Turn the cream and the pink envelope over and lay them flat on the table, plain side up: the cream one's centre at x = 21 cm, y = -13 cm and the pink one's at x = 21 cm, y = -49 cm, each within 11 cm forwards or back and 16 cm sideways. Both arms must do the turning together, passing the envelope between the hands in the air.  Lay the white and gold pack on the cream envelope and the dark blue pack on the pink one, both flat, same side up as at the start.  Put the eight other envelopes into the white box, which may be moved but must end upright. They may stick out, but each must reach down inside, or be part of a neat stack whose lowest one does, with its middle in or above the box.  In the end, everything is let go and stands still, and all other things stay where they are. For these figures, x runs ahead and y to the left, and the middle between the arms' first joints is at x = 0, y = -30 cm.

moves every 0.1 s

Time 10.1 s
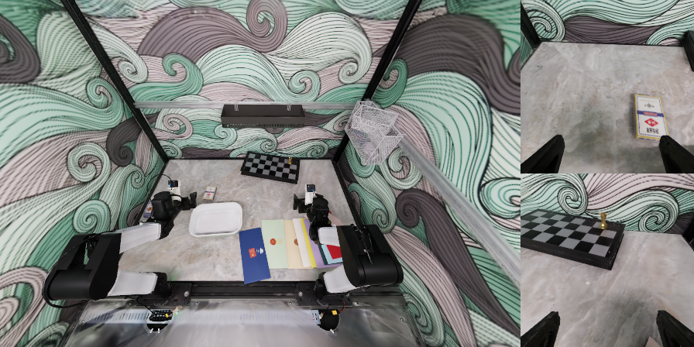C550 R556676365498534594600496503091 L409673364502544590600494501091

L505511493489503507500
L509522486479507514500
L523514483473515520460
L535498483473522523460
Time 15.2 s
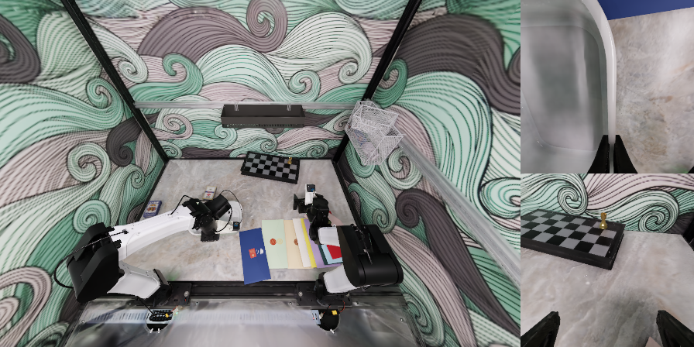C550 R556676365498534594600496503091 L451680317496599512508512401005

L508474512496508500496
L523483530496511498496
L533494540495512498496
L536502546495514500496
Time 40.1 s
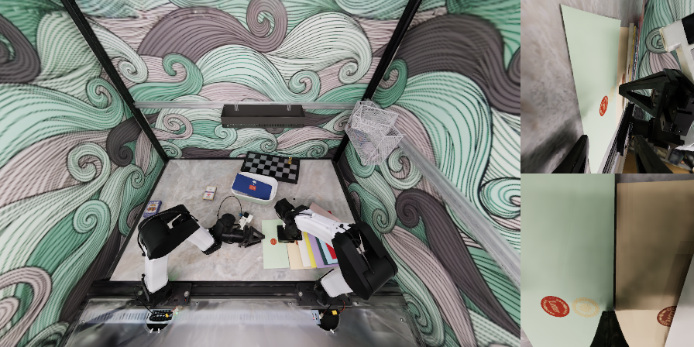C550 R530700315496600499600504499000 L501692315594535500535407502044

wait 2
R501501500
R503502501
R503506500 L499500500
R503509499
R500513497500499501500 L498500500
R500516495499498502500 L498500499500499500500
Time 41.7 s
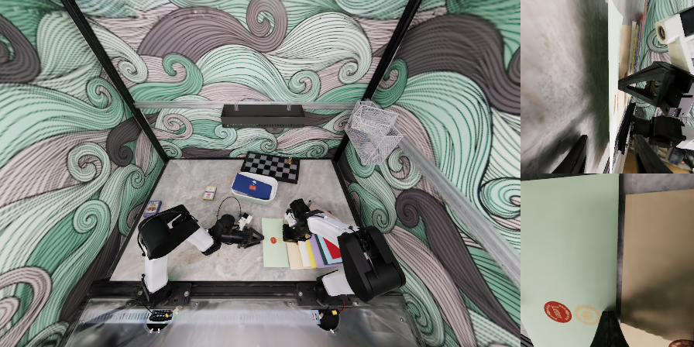C550 R529702317464593502593536499000 L500693314593536500536407502044

R507510491499498508500 L500498501
R506510491500497503500
R505510491499497500500
R505510491499497499500
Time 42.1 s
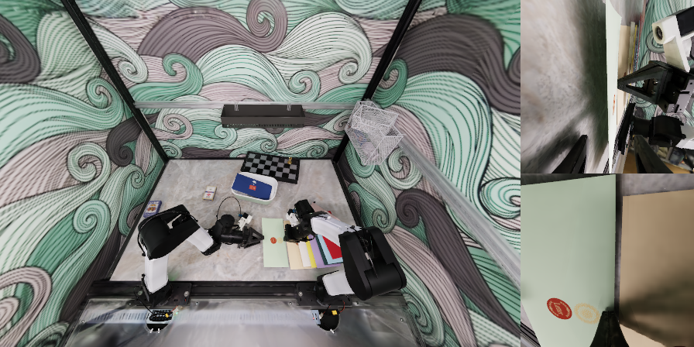C550 R529702317458591502591542500000 L500693315593536500536407502044

R505510491499498498500
R505511491498498498500
R505510491498498498500
R506510491498499498500
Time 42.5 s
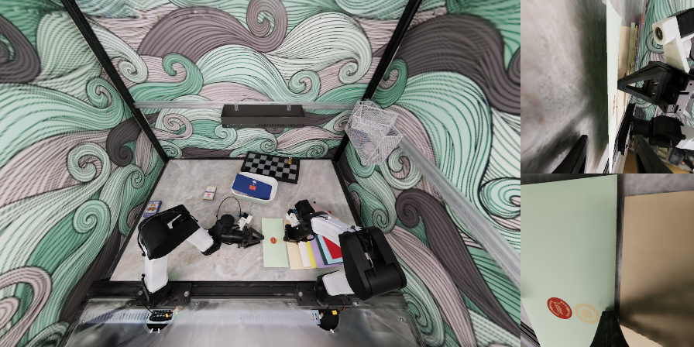C550 R529702317458591502591542500000 L500693315593536500536407502044

R506510491498499498500
R505510491498499497500
R505510491498499497500
R506510491498499497500
R506510492498499497500
R506510491498499497500 L504503502498498502500
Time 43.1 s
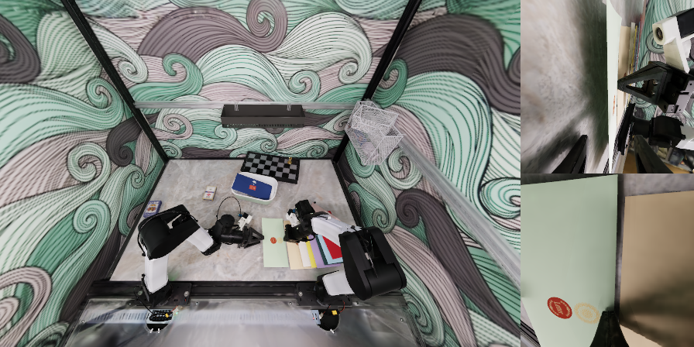C550 R529702317457590503590543501000 L500693315593536501536407502044

R506510491498499497500 L508506504496496504500
R506510491498499497500 L518506504497496503500
R506510491498499497500 L528504503498498502500
R507510489496499496500 L529503501
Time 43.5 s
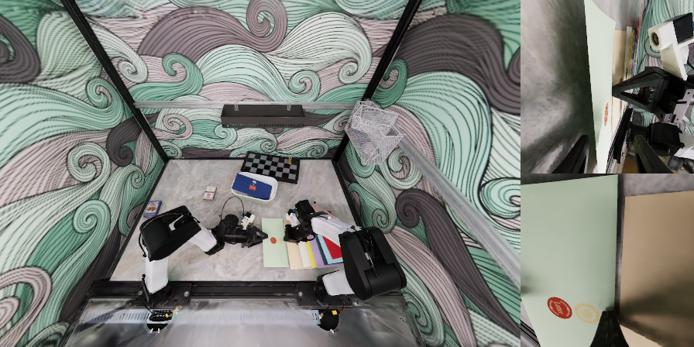C550 R529702317457590503590543501000 L505691315594535502535406503044

R508511486495500496500 L525508500498500502500
R512508482493500493500 L514512499497500503460
R515504479491501489500 L508512500497500503460
R526495478489503484500 L505508500498500502477
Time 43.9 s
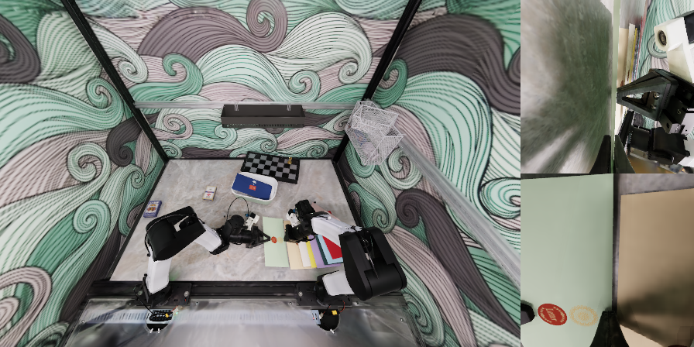C550 R530702316460592501592540500000 L509693315593537502537407504002

R534485477487506480500 L507500501500501499500
R536471489490513478500 L505484498500503492500
R533459504495519478500 L502469496501506486500
R534465520493534482500 L494462497499504484499
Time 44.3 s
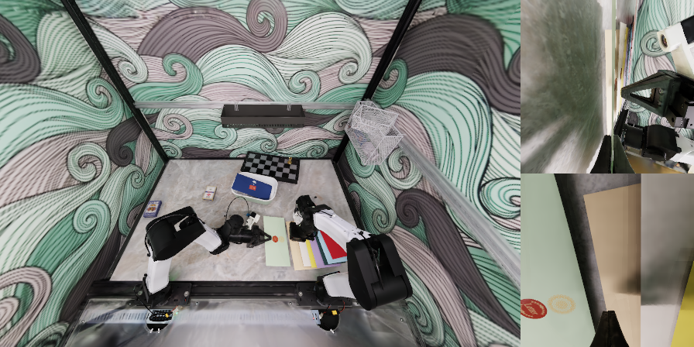C550 R539694316479598498597521487000 L510689314595532501532405504002

R537476526490546486500 L486460498498501484499
R545488527487556489500 L469469518492483493499
R548494526486561490500 L458478533487468502499
R551495526487563491500 L446473543486455506499
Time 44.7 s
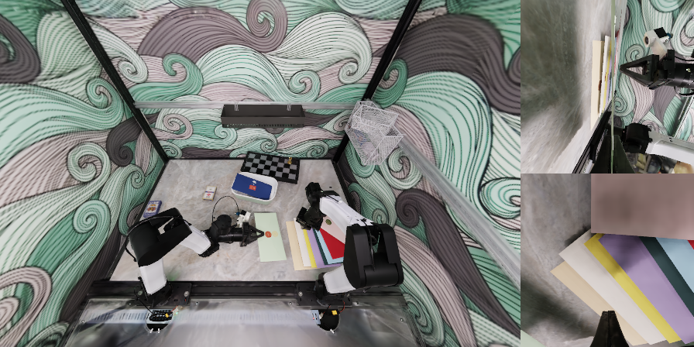C550 R552690327488599497578508438000 L500680318595526514524404516002

R552494526489564492500 L437469548487448508499
R556496522490564492500 L438461550491445508499
R558497518490564492500 L441459552493444510499
R560499514490564492500 L454458555495447514499
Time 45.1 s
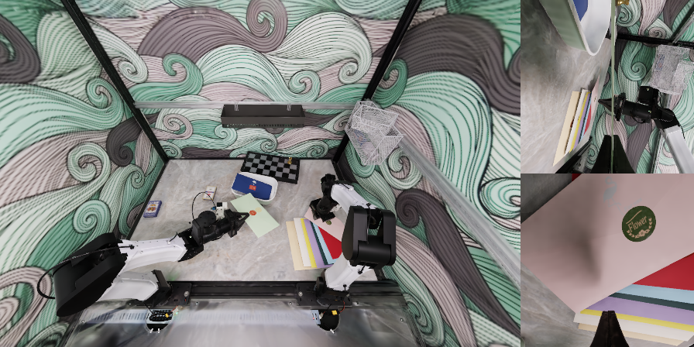C550 R567690335492600496534499406000 L486662329580526553514405527002

R562500511490564492500 L465454558497451517499
R564501505490564492500 L483462557498460526499
R566502501490564492500 L493475554498467533499
R561504496491556493500 L499500554493473538499
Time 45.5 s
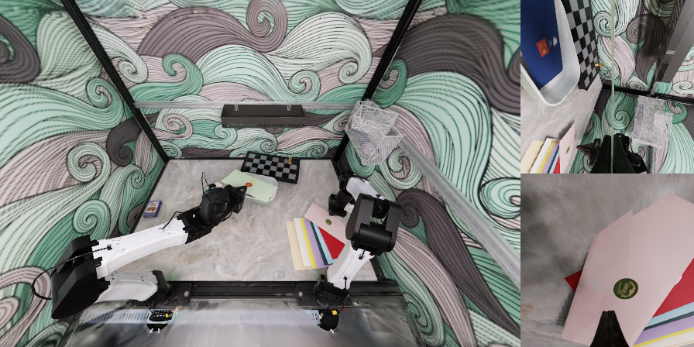C550 R590692341494600493464491407000 L486638349545532583513405529002

R556506494492548494500 L501520553489476541499
R533505497496530498500 L492541555484477539499
R514502502500515501500 L485552558482477535499
R502499501501506501500 L480561554484480527499
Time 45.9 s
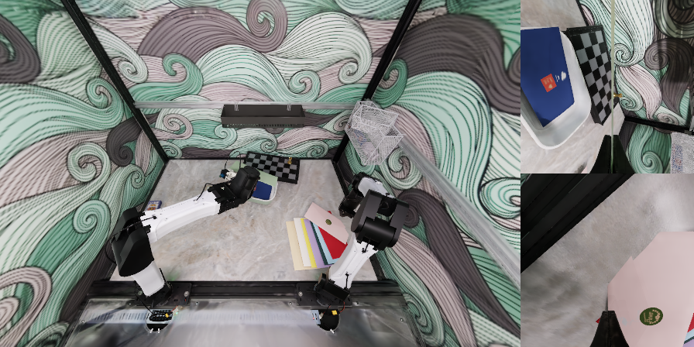C550 R602694341494600492437490423000 L492644368516550585532416543002

R498498503501503501500 L476565551486481520499
R498498501 L480566534492486512499
R498498500 L488562522497491505499
R498498500 L494554507498497504499
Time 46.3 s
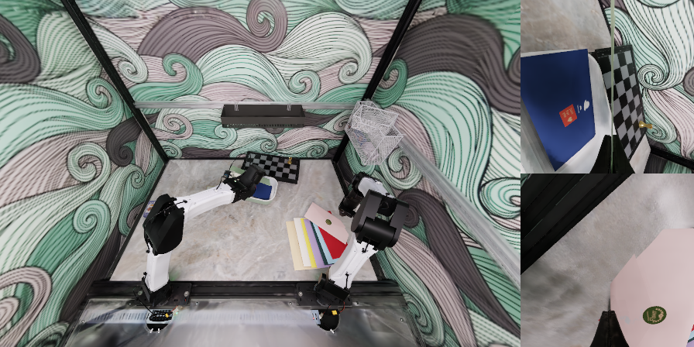C550 R602694342494600493436491423000 L488663379500558581535424555002

R498497499 L498549500498500504499
R498498499 L500538497497502504499
R498498499 L502531495496503505499
R498498499 L503522496496503505499
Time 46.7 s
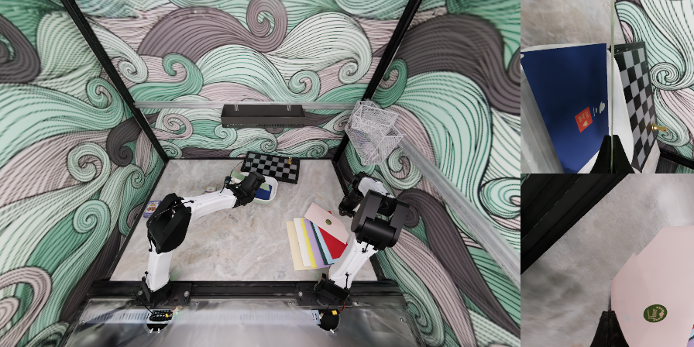C550 R602694342494600494435491424000 L487671379500559581536425555002

R498498499 L502518498496503505499
R499499498 L500517498496502505499
L500517498496502505499
L500517498496501505499
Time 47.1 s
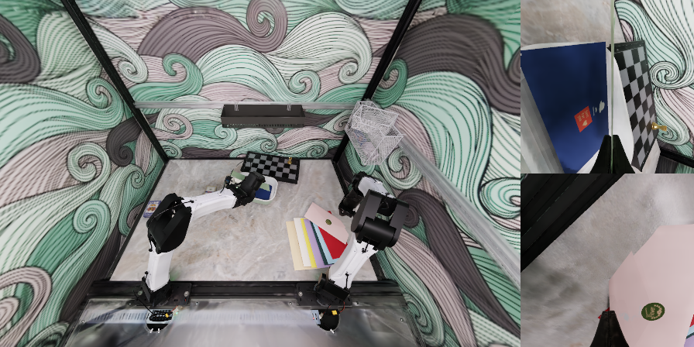C550 R601693342493600493435490424000 L487671379500559581537425555002

L499517498496501505499
L499515499497501504499
L499508499498501503499
hold
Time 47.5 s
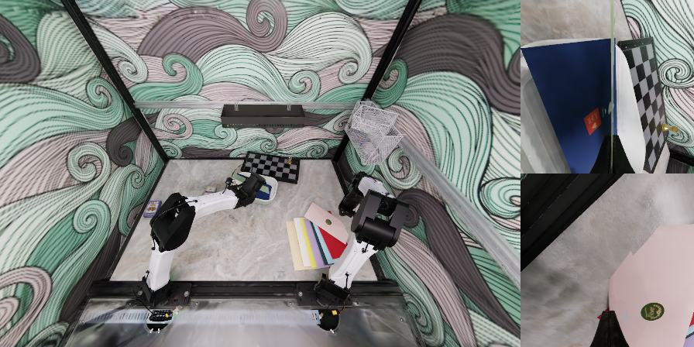C550 R601693342493600493435490424000 L487675378499561579539427557002

hold
hold
R505507502502497498500 L500500499499500501529
R510514504504495497500 L500500499499500500529
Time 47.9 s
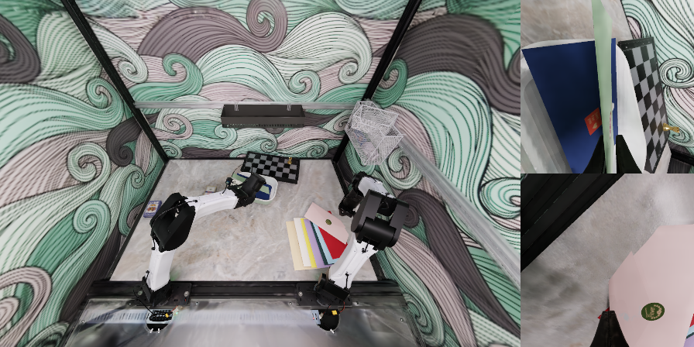C550 R602694342494600494436491424000 L487675378498562579540428557019

R508521499503495498500 L496499494499498501520
R504526492499495499500 L493499489499496502500
R499517491498497500500 L491492482499495503500
R496508493498499501500 L491484475500495503500
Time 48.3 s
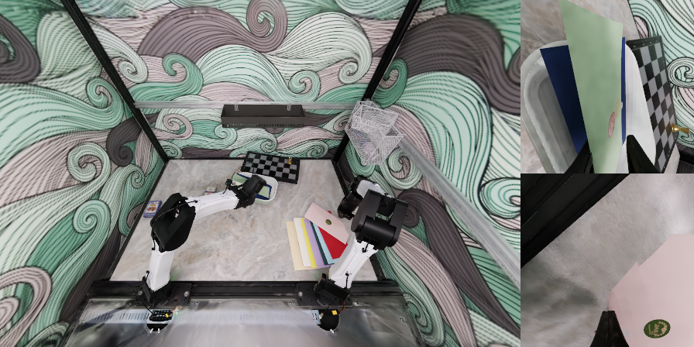C550 R601698341494600494438491422000 L486677375496564576543432560029

R497504496 L501470470502498498500
R498503496 L510457468504500492500
R499503495 L547452476508508480515
R499503495 L578456483510515470515
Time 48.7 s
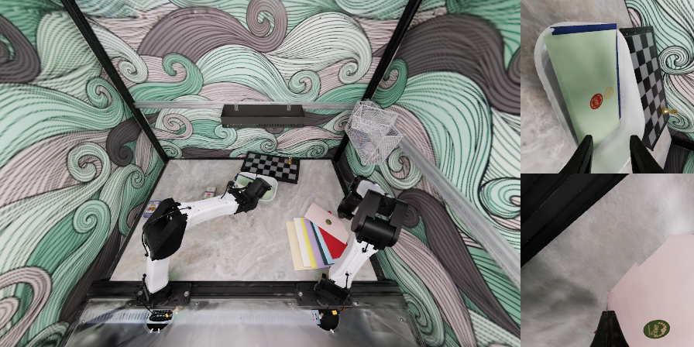C550 R601698341494600494438491422000 L493669366504563577542429556040

R499503495 L596476482509519468508
R499503496 L602489479508521468500
R499502497 L600501471506522471500
L596507465505522473500
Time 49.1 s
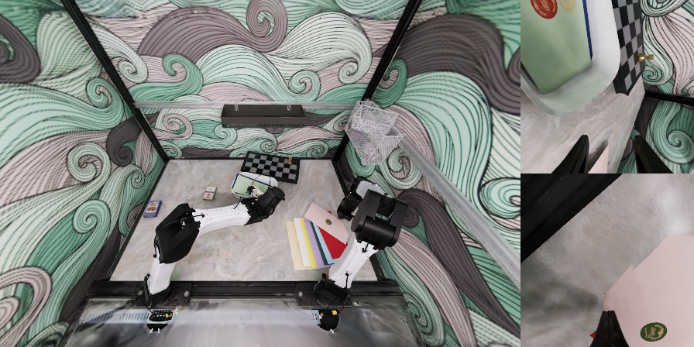C550 R601699340493599492439490422000 L521671357535555575535417544044

L592501458504523472500
L591493453505523471500
L585489446505523470500
L580489441504523471500
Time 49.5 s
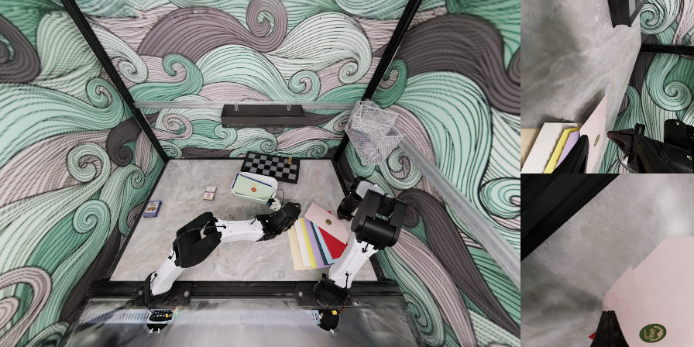C550 R601699339493599492439490422000 L543677344559547566529412536044

L565498446503520476500
L553505455502516480500
L535509475501510485500
L522510490501505489500
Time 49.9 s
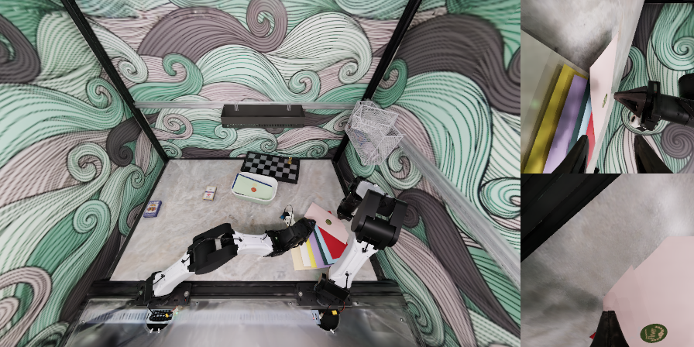C550 R601699340493599492438490422000 L560686326576538552524408531044

L507503505502500494500
L497497514503496497500
L497490514503496497500
L497489513503496496500
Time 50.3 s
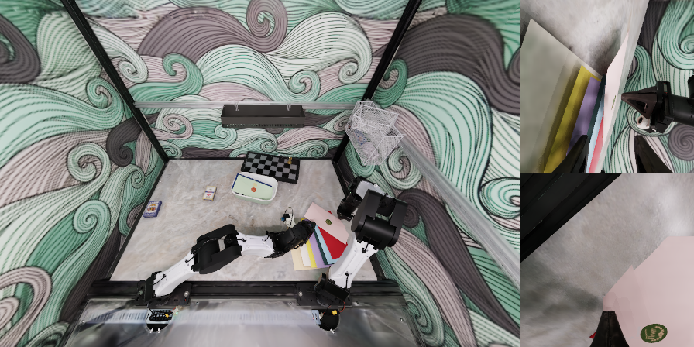C550 R601699340493599492438490422000 L560690327576538552525408530044

L498488510502496496500
L499488508502497496500
L500489507502497496500
L500489507502497496500
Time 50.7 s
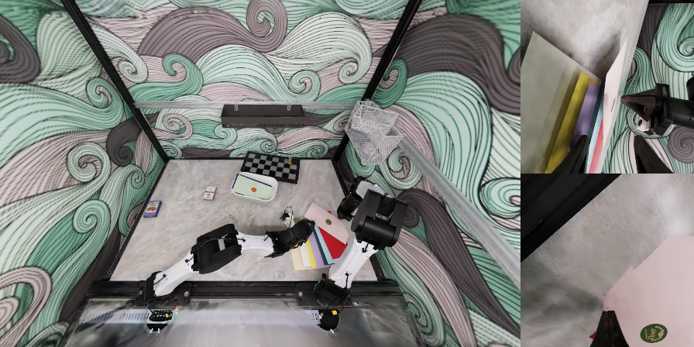C550 R601699340493599492438490422000 L560689328575538554525408530044

L500489506501498496500
L501490505501498496500
L501491504501499496500
L501493502500499497500
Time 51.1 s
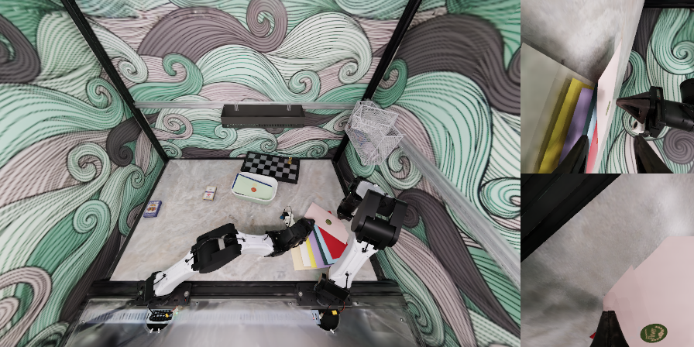C550 R601699340493599493438490422000 L560688329575535555522407529044

L501495500
L501497500
L501498499
L501498499
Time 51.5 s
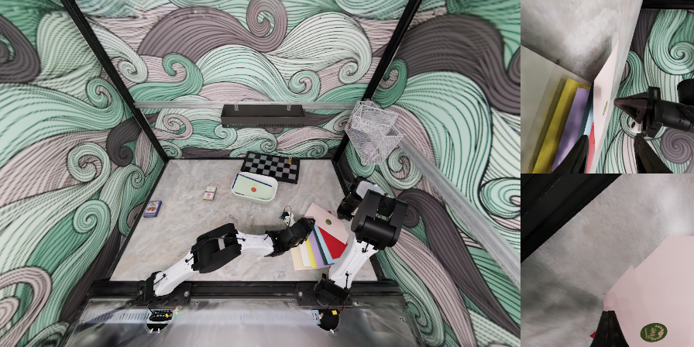C550 R601699340493600493438490422000 L560687329576534556521407529044

hold
hold
R501505500 L501500500
R501509500 L502501500
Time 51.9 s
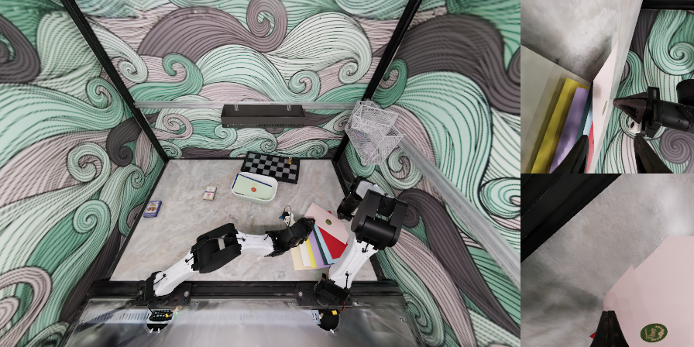C550 R601699340493600493438490422000 L560687329576534556520407530044

R498514496499500501500 L504503502
R496517493497500502500 L505506503
R491514488493500506500 L505511504
R487511484489499510500 L504519504499501504500
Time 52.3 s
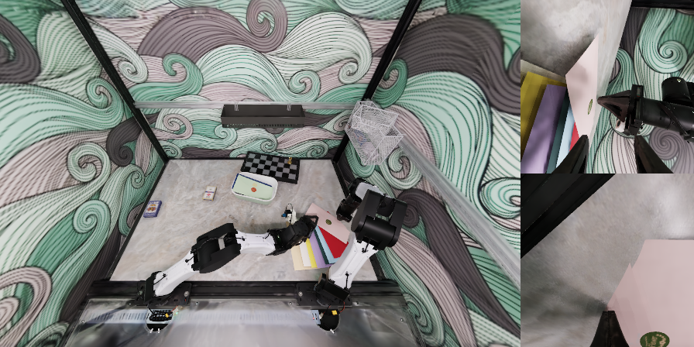C550 R600701339493599492439490422000 L563682330577530556516405528044

R487509484484499514500 L502527505498501506500
R488508485479499517500 L502530504498501506500
R492508490478499518500 L501528503498501506500
R493507492478500518500 L501525501499501505500
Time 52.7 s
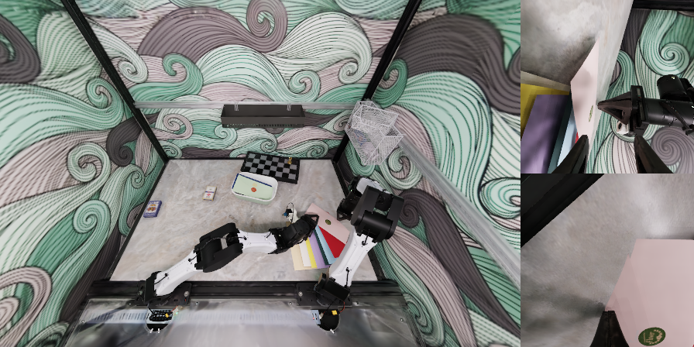C550 R600701338482596479441473424000 L564683332577530557516405528044

R496510497482500515500 L499523499499501505500
R499512501485500513500 L498522498499501505500
R497512498489500510500 L498522498499502505500
R495511494492500508500 L498522498499502505500
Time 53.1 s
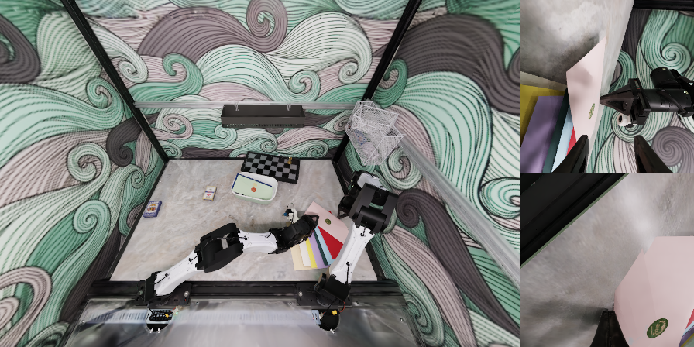C550 R601702341476592471443462427000 L564685332576531557517406529044

R492508490493500507500 L498520498499501505500
R493509490494500506500 L498515499499501504500
R493509491494500506500 L499507499
R493509491494500505500
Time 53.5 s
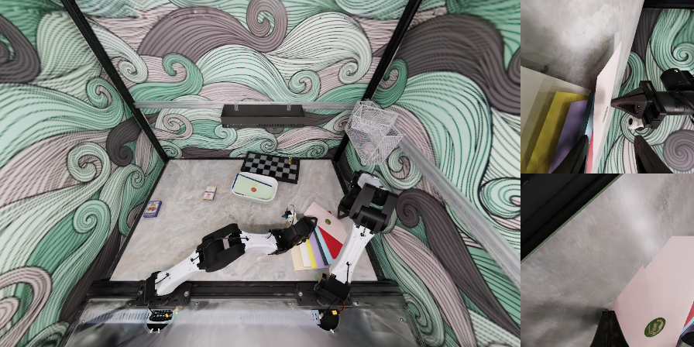C550 R601702341474592470444460428000 L564689332576534556521407529044

R494508492495500505500
R495508494495500504500
R496508495496500503500
R497508496497500502500
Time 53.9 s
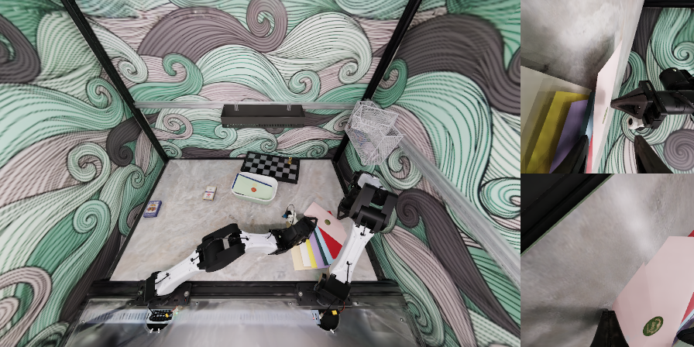C550 R600702340472590468445457429000 L564689332576534556521407529044

R497508496497500502500
R497508496
R497508496
R497508497
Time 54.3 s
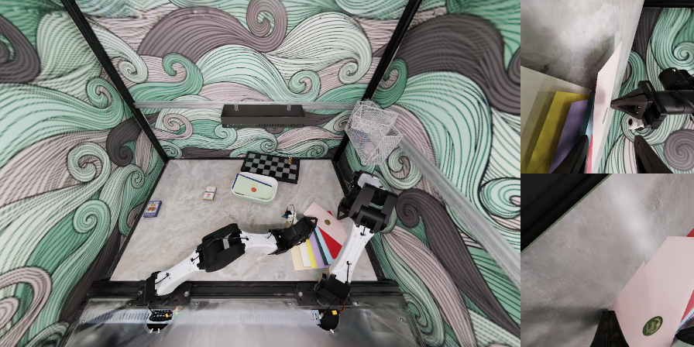C550 R600701340471590467445456429000 L564689332576534556521407529044

R498508497
R498508497
R498508497
R498508497
R498508497
R498508497
R497502493496500502500 L497491497501499498500
R496496489493500504500 L494484494501497495500
R504493509505505500500 L494478488503508497500
R514488531519510494500 L497467483504519498500
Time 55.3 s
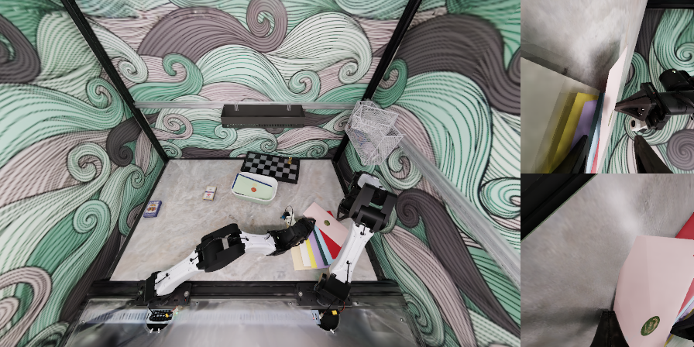C550 R599701338468588465446452431000 L561691330576536554523407529044

R518475534532513488500 L495468491505533501522
R521462535542515481500 L493471502506542502522
R517454525542514480500 L484481527506543501512
R514449516536513481500 L478494542506542502500
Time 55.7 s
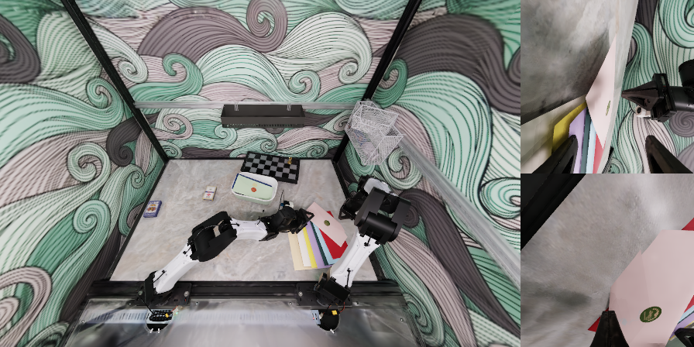C550 R600695339474596491434476429000 L556687339588537528534407518065

R511463511523507486500 L485495541506532499500
R509478507512501489500 L495501533506524496500
R509487509507500492500 L504516507504516497500
R508489508506500493500 L515523484503512497500
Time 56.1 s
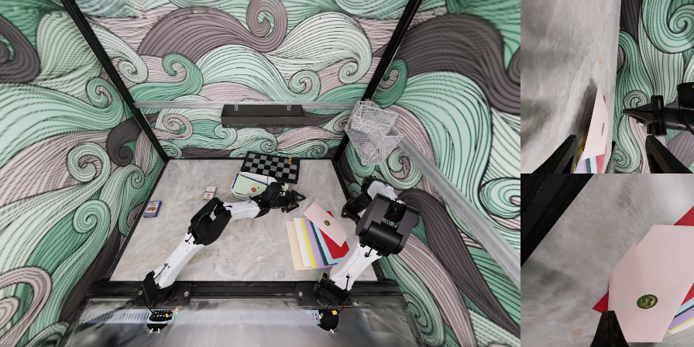C550 R601691338479598501430486430000 L551685357593532515532405507065

R509488508506500493500 L514522478500507499500
R509488508506500493500 L511513484500503499500
R509488508506500493500 L508502490
R508488508506500493500 L506499495
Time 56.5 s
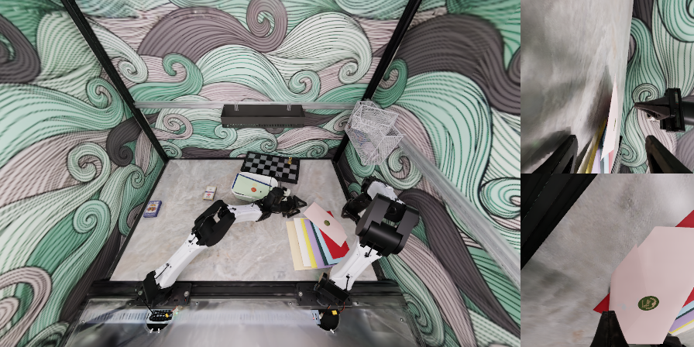C550 R601691339481598501430487429000 L553691353593534511534406507065

R507487507505501494500 L505499496
R506488506505501495500 L505499496
R503492504503500497500 L505499496
R501497503 L505499496
